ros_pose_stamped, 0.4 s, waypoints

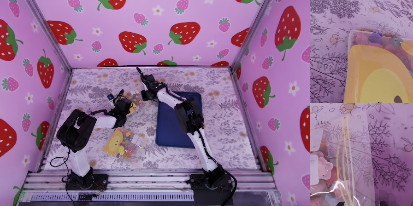R 509 27 26, 47 35 -81, 39 -91 -17, 33. L 418 185 33, 76 24 -61, 44 -87 21, 33. Camera -169 -45 979, 55 1 -84, 0 -100 -1
right_pose: {position: {x: 0.5092, y: 0.0267, z: 0.0263}, orientation: {x: -0.937, y: -0.166, z: -0.276, w: 0.137}}
right_gripper: {position: 0.0327}
left_pose: {position: {x: 0.4178, y: 0.1849, z: 0.0327}, orientation: {x: -0.861, y: -0.250, z: -0.442, w: 0.008}}
left_gripper: {position: 0.0329}

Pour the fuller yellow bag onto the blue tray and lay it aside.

right_pose: {position: {x: 0.5032, y: 0.0347, z: 0.0343}, orientation: {x: -0.939, y: -0.170, z: -0.268, w: 0.136}}
right_gripper: {position: 0.0329}
left_pose: {position: {x: 0.4057, y: 0.1968, z: 0.0347}, orientation: {x: -0.872, y: -0.241, z: -0.424, w: 0.022}}
left_gripper: {position: 0.0333}
